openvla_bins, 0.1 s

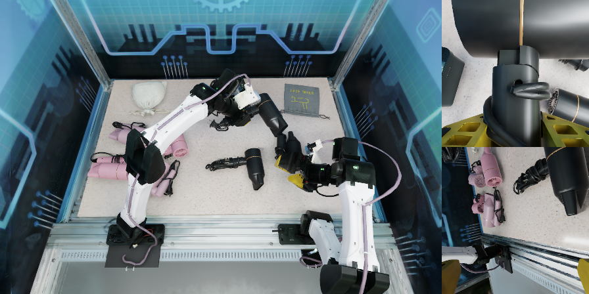R 200 78 785, -74 1 68, 58 53 62, 92. L 84 -115 916, 55 16 82, 42 80 -43, 33. Camera 943, 0 -50 -87

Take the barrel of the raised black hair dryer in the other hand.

128 128 128 128 128 128 255 125 139 126 126 132 138 0
